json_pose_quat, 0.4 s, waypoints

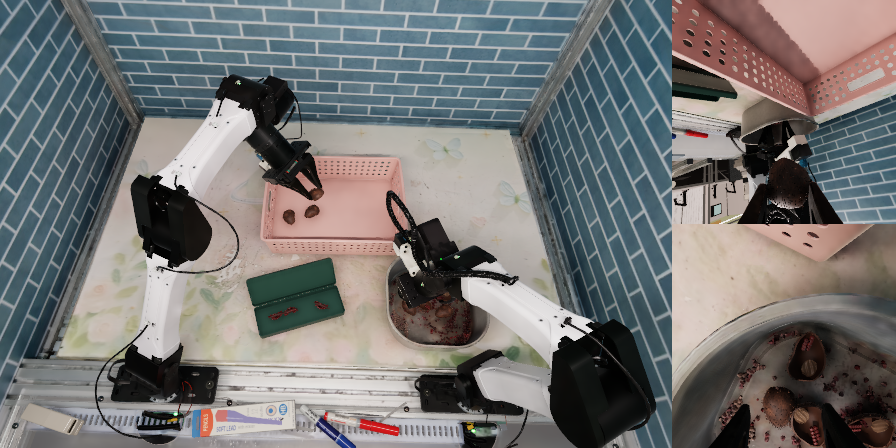R 206 -193 55, 25 16 -96, 46 -89 -3, 48. L 351 28 207, -25 -62 -74, 81 -56 19, 29. Camera -143 -18 877, 53 -1 -85, 3 -100 2
{"right": {"position": [0.206, -0.193, 0.055], "rotation": [0.049, -0.961, -0.233, -0.140], "gripper": 0.048}, "left": {"position": [0.351, 0.028, 0.207], "rotation": [0.241, 0.842, 0.403, -0.264], "gripper": 0.029}}

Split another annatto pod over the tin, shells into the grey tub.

{"right": {"position": [0.238, -0.217, 0.118], "rotation": [0.034, -0.966, -0.200, -0.162]}, "left": {"position": [0.344, -0.013, 0.194], "rotation": [0.258, 0.931, 0.215, -0.140], "gripper": 0.022}}
